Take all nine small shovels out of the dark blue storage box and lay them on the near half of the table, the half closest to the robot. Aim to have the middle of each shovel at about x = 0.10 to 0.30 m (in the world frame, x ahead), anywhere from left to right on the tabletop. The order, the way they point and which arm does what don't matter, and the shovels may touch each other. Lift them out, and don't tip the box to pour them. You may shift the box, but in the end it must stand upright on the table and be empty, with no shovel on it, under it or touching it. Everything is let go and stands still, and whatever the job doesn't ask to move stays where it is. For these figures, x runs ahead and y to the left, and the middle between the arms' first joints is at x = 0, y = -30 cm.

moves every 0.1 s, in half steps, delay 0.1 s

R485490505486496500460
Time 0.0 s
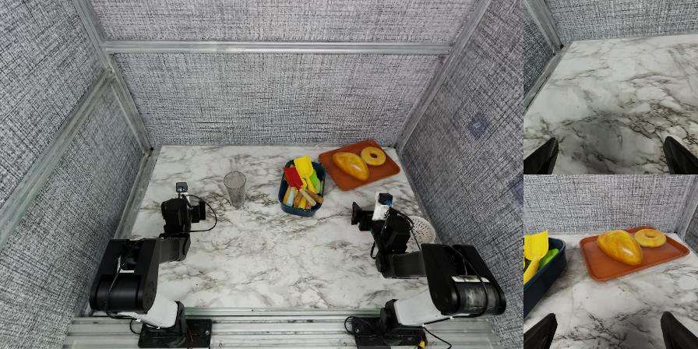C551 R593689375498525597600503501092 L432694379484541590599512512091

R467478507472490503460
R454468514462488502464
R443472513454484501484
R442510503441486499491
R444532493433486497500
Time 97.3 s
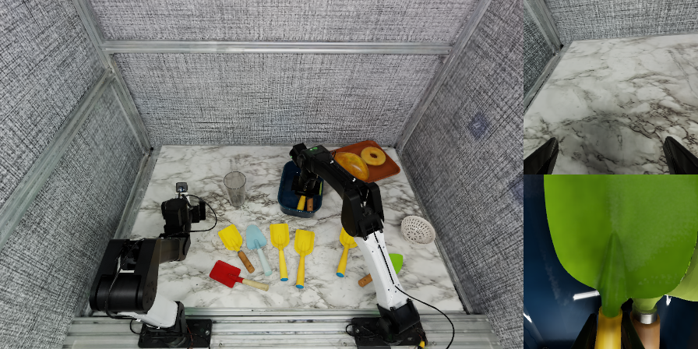C551 R541712395499600502597501477020 L432694379484541590599512512091

R523338470517506507490
R520354476517504507490
R531346465517510507490
R543384451509514503490
R556416432500520498490
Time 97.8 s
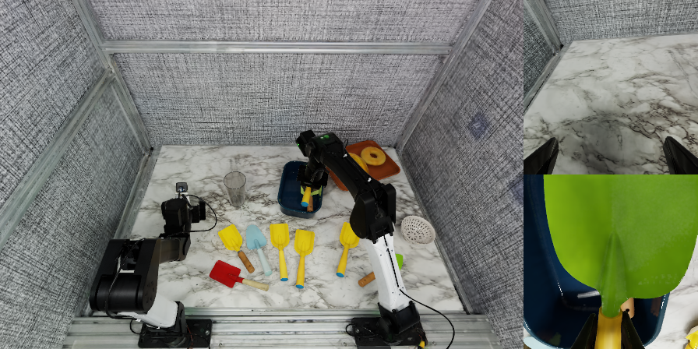C551 R544693390498600506597504476020 L432694379484541590599512512091

R563434425495522497490
R545442450502518500490
R543450453508518501490
R544458448512518502490
R555464436514520502490
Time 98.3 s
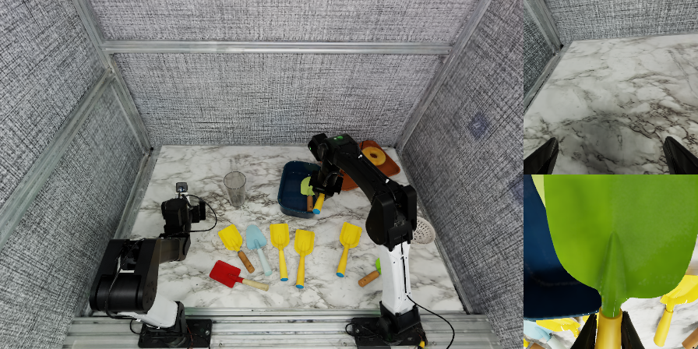C551 R554690377501600496594497466020 L432694379484541590599512512091

R539458465521516505490
R538460474525516504490
R540468471525516504490
R551476453521520503490
R542470469521516503490
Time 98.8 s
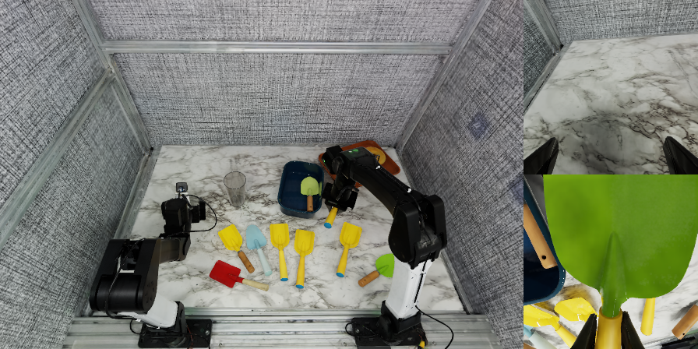C551 R563691364502600496590497458020 L432694379484541590599512512091

R542470473523516502490
R543476467522516500490
R554482449520520499490
R543476465520516499490
R544480469520516499490
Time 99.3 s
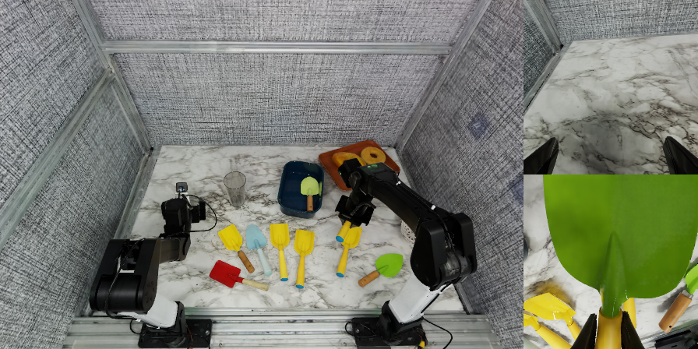C551 R573691352501600497586497449020 L432694379484541590599512512091

R547490466520516499490
R556500448518520497490
R545492464518516497490
R539504476520514497490
R537522478520516497490
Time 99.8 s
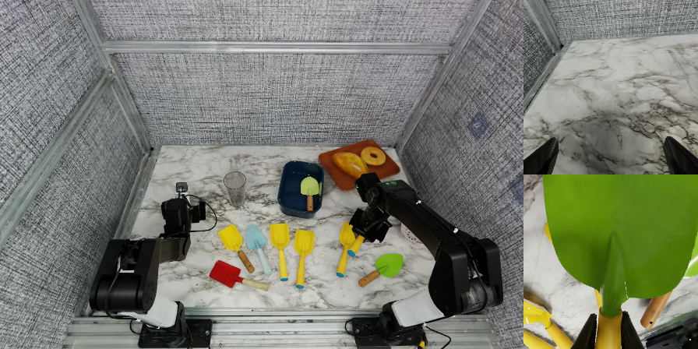C551 R581694342501600499580498440020 L432694379484541590599512512091

R545540466517518495490
R534522482517514495490
R521528505519512495490
R513544518522508496490
R513556516520508497490
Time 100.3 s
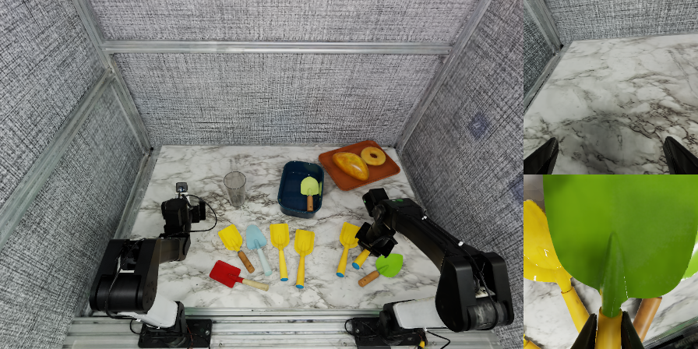C551 R586703334502600499576498435020 L432694379484541590599512512091

R511554516518508497490
R506546527520506497490
R505532530520504497490
R504524528518504497490
R504508528518504497514
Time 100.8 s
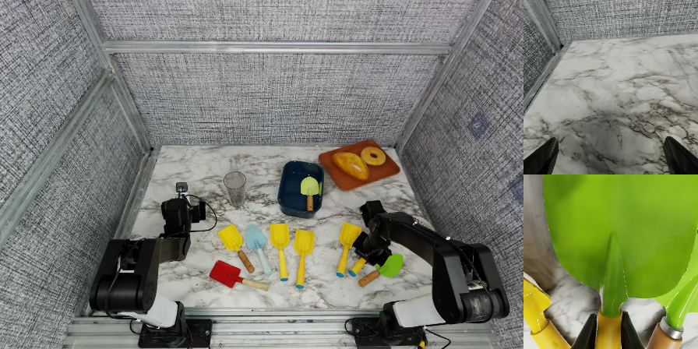C551 R587715333502600500574498433020 L432694379484541590599512512091

R506498523515504495512
R505496517514502496510
R506494513512502496500
R506494509510502496500
R507494507510502496500
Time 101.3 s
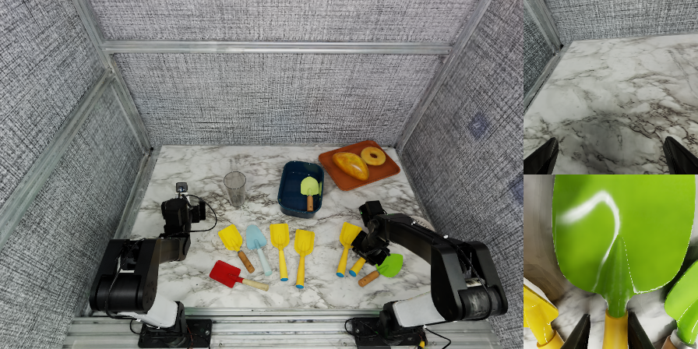C551 R587716335502600503574501432032 L432694379484541590599512512091

R507448505508498497500
R507404505505494495500
R491370522504482497500
R477358536502472498500
R464402538495468497500
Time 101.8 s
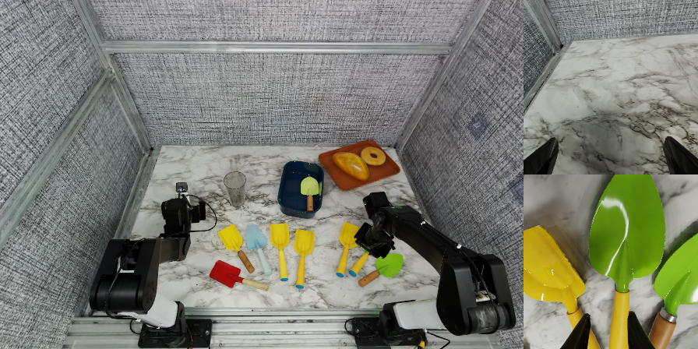C551 R587703340503599510575504434032 L432694379484541590599512512091

R451448536489468496500
R448486539485470494500
R462496528489478496500
R460488543496480499500
R456486554500478500500
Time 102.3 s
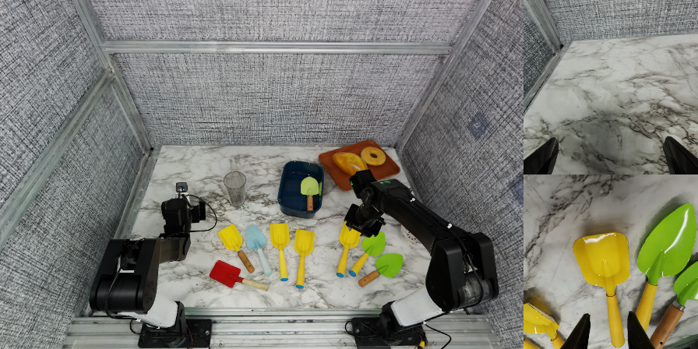C551 R579695350503600507585501447032 L432694379484541590599512512091

R444488570500476500500
R454492554500480500500
R456486552500478500500
R454478554500478498500
R444472566500474498500
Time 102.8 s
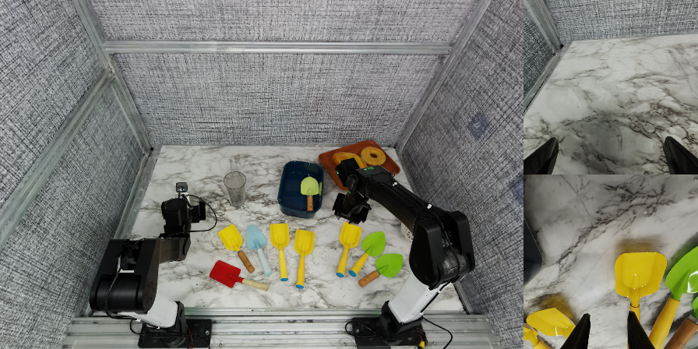C551 R570694361503600507590500457032 L432694379484541590599512512091

R455478548500478498500
R460472539498478498500
R465466534495478497500
R460460543496478499500
R463466534496478499500
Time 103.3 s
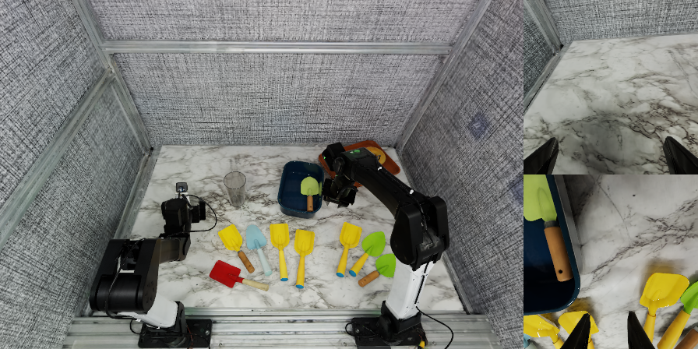C551 R561688374502600509595501468032 L432694379484541590599512512091

R476480514493482497500
R472474517491480497500
R462464530491478497500
R468470525494482499500
R480486503493486497500
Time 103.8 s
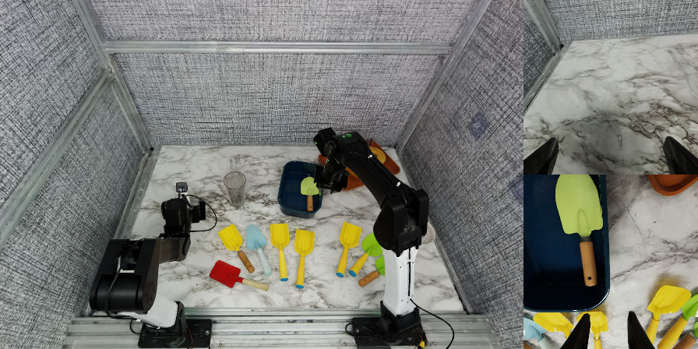C551 R555682384502599511597501477032 L432694379484541590599512512091

R498500476489490496500
R497500482491494497500
R494500491496494499500
R493498495496494501500
R493498497
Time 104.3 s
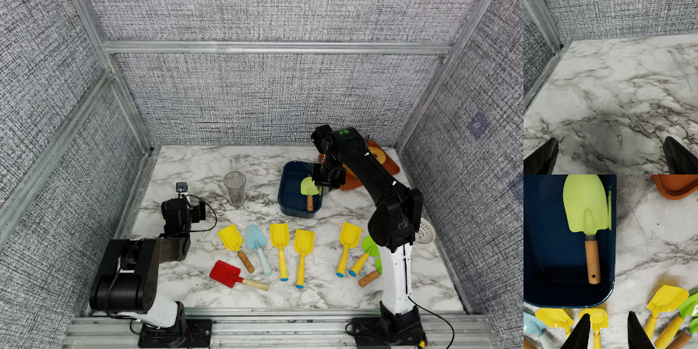C551 R554681383503600507598499480032 L432694379484541590599512512091

R494500499
R496502499
hold
hold
hold
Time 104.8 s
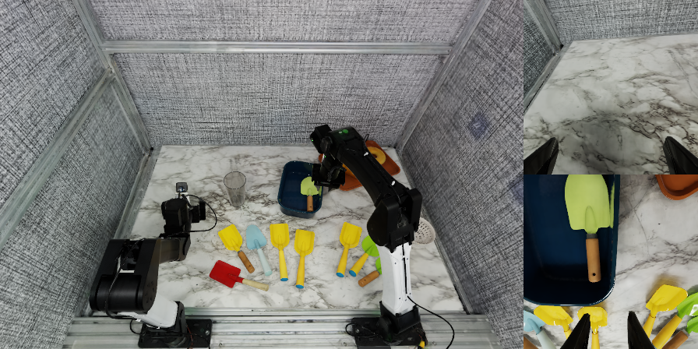C551 R554681382503600507598498483032 L432694379484541590599512512091

hold
hold
hold
hold
R490526512497500496500
R481552519495500495500
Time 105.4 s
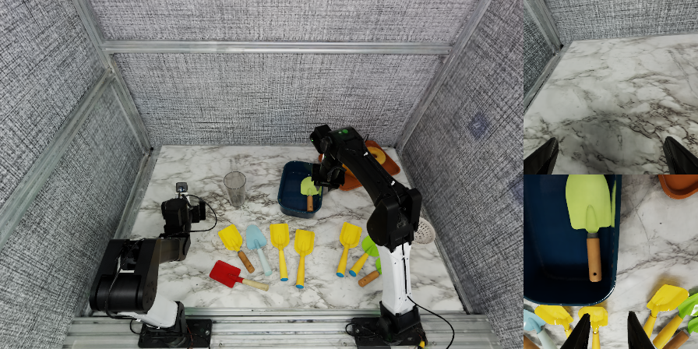C551 R553681382502600507598499483032 L432694379484541590599512512091

R479560520493500495500
R479570522493500493500
R478568528495500493500
R480554530499502494500
R486564525497502492500
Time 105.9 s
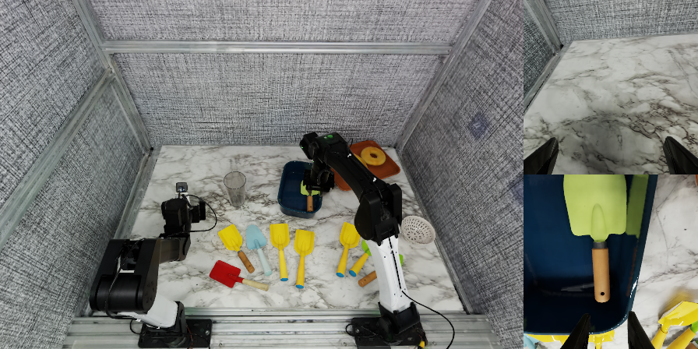C551 R549694386505600500599495485032 L432694379484541590599512512091

R493564517496502490500
R495562519496502490500
R501544516501502492500
R504536512503502493500
R507528507503502495500
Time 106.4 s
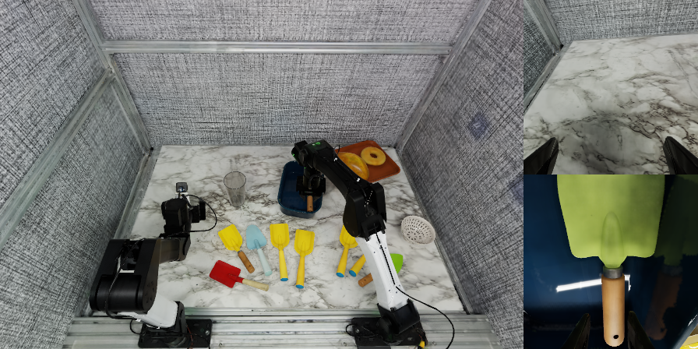C551 R546707389508600495599492486032 L432694379484541590599512512091

R511532504503502493500
R511528502503502493500
R511526504503502495500
R509522505
R509520505
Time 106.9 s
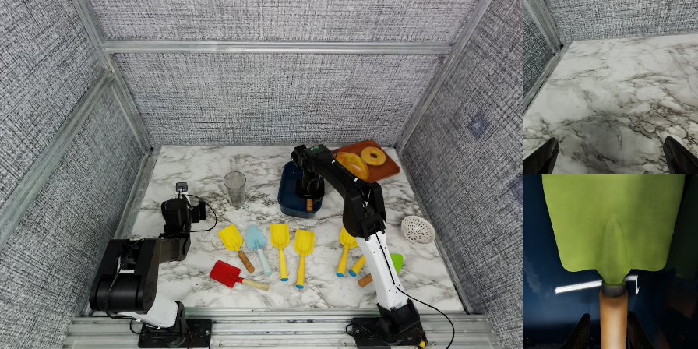C551 R546712389508600495599491487032 L432694379484541590599512512091

R511518502
R512520500
R512512500
R511504502
R511504502
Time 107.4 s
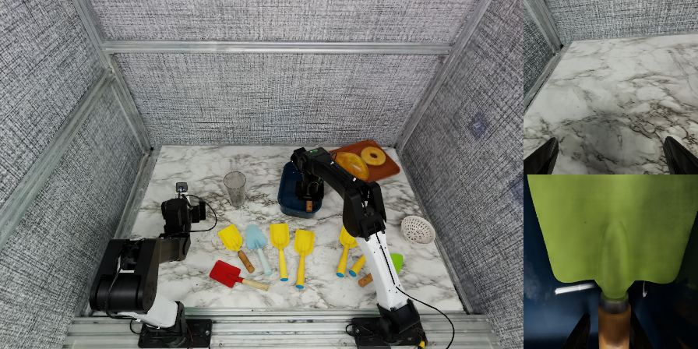C551 R546715389508600495599491487032 L432694379484541590599512512091

R512504500
R512504500
R512504500
R511504502
R511504502501502496468
R511504502501502494468
R512504500501502494479
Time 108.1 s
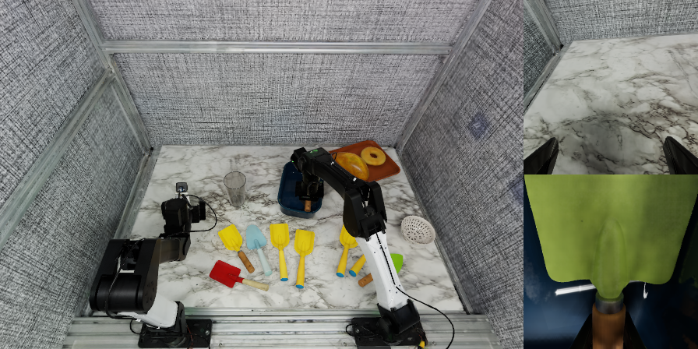C551 R546715389508600497599491486022 L432694379484541590599512512091

R510504498499502496479
R508504499499502496479
R508504497
R506504497
R508504497
R508504497
R508504497
R506504497
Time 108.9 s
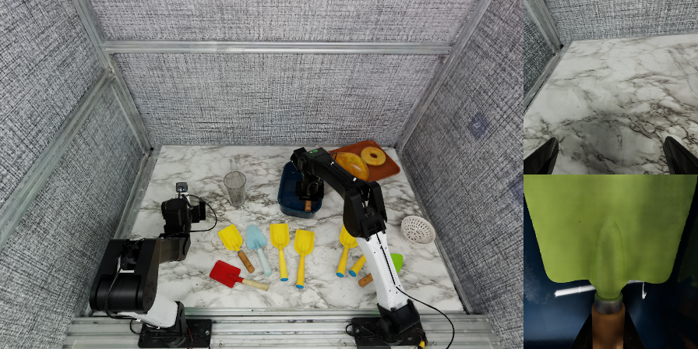C551 R546715389509600497599491486022 L432694379484541590599512512091

R506504497
R506504497
R506468497
R506430497
R506386499508500501490
R502356502521500507490
R504348473520500509490
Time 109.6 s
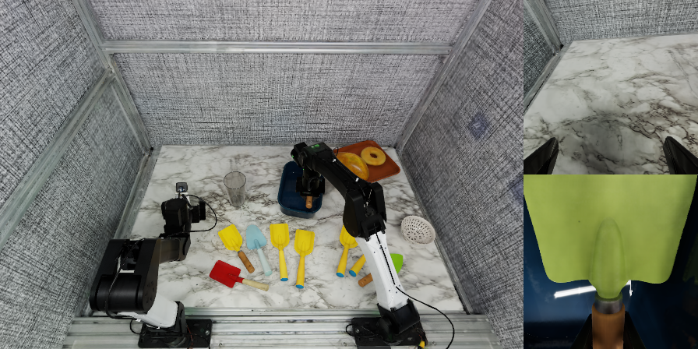C551 R547708390510599499598490486022 L432694379484541590599512512091

R503328457520502513490
R502362465518502511490
R499408445503502508490
R500456423490502502490
R500478403480504499490
